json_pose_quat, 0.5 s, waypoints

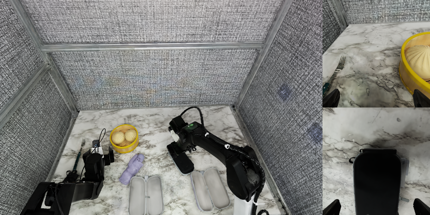R 362 -103 84, 18 10 -98, 44 -90 -1, 92. L 383 317 86, 92 22 -34, 18 -98 -12, 92. Camera -64 19 864, 69 -4 -72, -5 -100 1
{"right": {"position": [0.362, -0.103, 0.084], "rotation": [0.027, -0.969, -0.224, -0.100], "gripper": 0.092}, "left": {"position": [0.383, 0.317, 0.086], "rotation": [0.104, -0.817, -0.041, -0.565], "gripper": 0.092}}

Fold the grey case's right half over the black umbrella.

{"right": {"position": [0.374, -0.098, 0.022], "rotation": [0.026, -0.969, -0.227, -0.092]}}
